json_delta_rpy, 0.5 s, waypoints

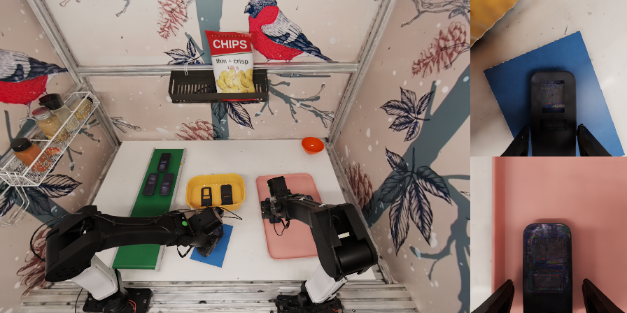R 335 -214 20, 42 5 -90, 12 -99 0, 66. L 195 34 32, 28 -19 -94, -54 -84 0, 46. Camera -131 -86 847, 68 4 -74, 4 -100 -1

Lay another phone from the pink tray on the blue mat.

{"right": {"position": {"x": -0.2, "y": 0.3, "z": 0.1}, "rotation": {"roll": -0.1, "pitch": -0.4, "yaw": 0.2}, "grip": 0.42}, "left": {"position": {"x": 2.7, "y": -1.5, "z": 24.8}, "rotation": {"roll": -3.4, "pitch": -2.3, "yaw": 0.1}, "grip": 0.40}}
